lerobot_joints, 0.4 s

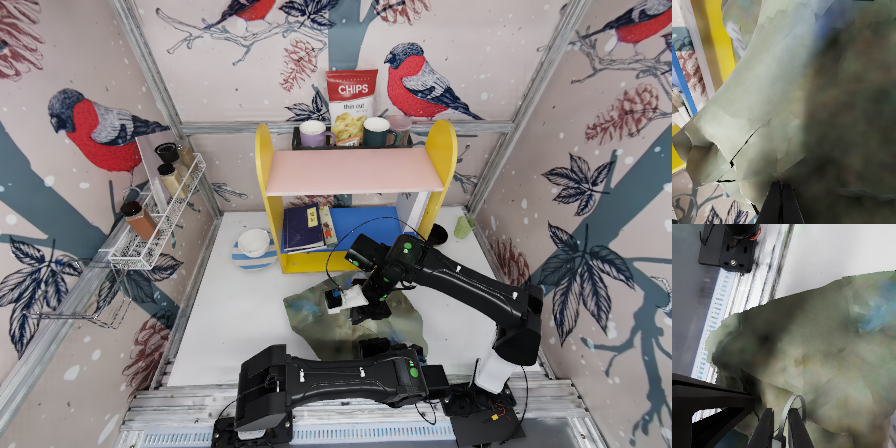R joints 53 100 103 -79 -21 -43, 168 20 233, -19 42 -89, 98 18 -12, 7. L joints -89 104 88 -83 -45 -6, 120 -1 170, 70 12 -71, -72 2 -70, 0. Camera -104 106 890, 67 -9 -74, -12 -99 0
{"right_j1.pos": 52.8, "right_j2.pos": 100.0, "right_j3.pos": 103.4, "right_j4.pos": -79.4, "right_j5.pos": -21.5, "right_j6.pos": -42.9, "right_grip.pos": 8, "left_j1.pos": -88.9, "left_j2.pos": 104.4, "left_j3.pos": 87.6, "left_j4.pos": -82.6, "left_j5.pos": -44.6, "left_j6.pos": -5.9, "left_grip.pos": 0}

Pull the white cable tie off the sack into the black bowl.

{"right_j1.pos": 52.5, "right_j2.pos": 99.5, "right_j3.pos": 108.8, "right_j4.pos": -82.0, "right_j5.pos": -21.2, "right_j6.pos": -44.3, "right_grip.pos": 0, "left_j1.pos": -88.3, "left_j2.pos": 106.1, "left_j3.pos": 85.6, "left_j4.pos": -80.4, "left_j5.pos": -38.7, "left_j6.pos": -5.9, "left_grip.pos": 0}
